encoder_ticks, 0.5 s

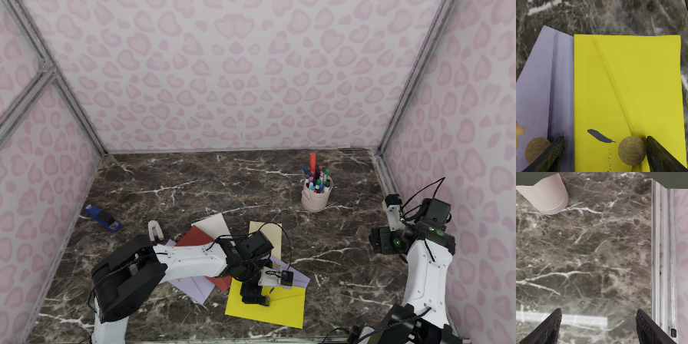R joints -33 69 53 -47 -19 -32, 268 -415 156, 51 3 -86, 6 -100 -1, 73. L joints -58 115 68 -22 21 40, 176 -88 20, -13 -47 -87, -98 21 4, 77. Camera -106 -57 917, 63 -1 -78, -2 -100 0
1668,2839,2647,1513,1835,1686,73,1393,3353,2826,1792,2285,2507,77

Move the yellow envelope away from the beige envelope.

1668,2839,2647,1513,1835,1686,72,1393,3358,2833,1776,2278,2505,70
